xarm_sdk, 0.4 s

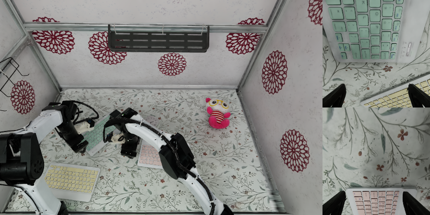R 312 56 51, -1 0 -100, 99 -17 -1, 82. L 326 326 61, -3 2 -100, -66 -75 0, 93. Camera -112 -71 881, 63 -1 -77, 0 -100 1
right.set_servo_cartesian([312.0, 56.1, 51.0, -179.5, 0.2, 80.5])
right.set_gripper_position(746)
left.set_servo_cartesian([325.9, 326.3, 60.7, 179.8, 2.0, -41.0])
left.set_gripper_position(842)

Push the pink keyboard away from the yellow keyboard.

right.set_servo_cartesian([317.9, 54.6, 34.5, -180.7, 0.5, 82.4])
left.set_servo_cartesian([325.7, 326.5, 60.7, 179.7, 2.0, -41.0])
left.set_gripper_position(846)
